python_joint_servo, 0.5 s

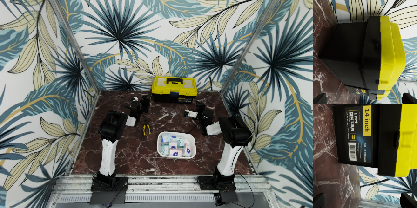R joints 4 113 41 60 -1 -87, 492 -263 93, 97 10 -24, 24 -3 97, 89. L joints -18 126 64 54 12 -86, 541 92 115, 85 -50 -14, 11 -10 99, 90. Camera -109 59 880, 63 -2 -78, -1 -100 2
right.servo_j([0.071, 1.979, 0.717, 1.046, -0.019, -1.515])
right.gripper.move(0.089)
left.servo_j([-0.314, 2.193, 1.120, 0.939, 0.215, -1.502])
left.gripper.move(0.090)

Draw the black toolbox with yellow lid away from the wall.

right.servo_j([0.043, 2.043, 0.782, 1.217, -0.102, -1.574])
right.gripper.move(0.090)
left.servo_j([-0.332, 2.232, 1.140, 1.048, 0.189, -1.564])
